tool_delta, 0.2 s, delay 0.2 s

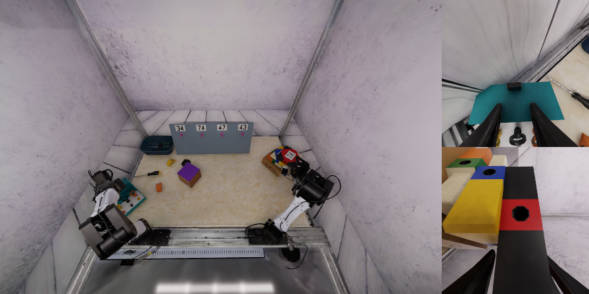R 472 754 539, -4 2 100, 1 -100 2, 63. L -610 769 366, -54 73 43, 63 2 77, 42. Camera 893, 0 75 66, 100 0 0

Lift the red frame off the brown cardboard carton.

R497502502500500501501 L500500500500500500501
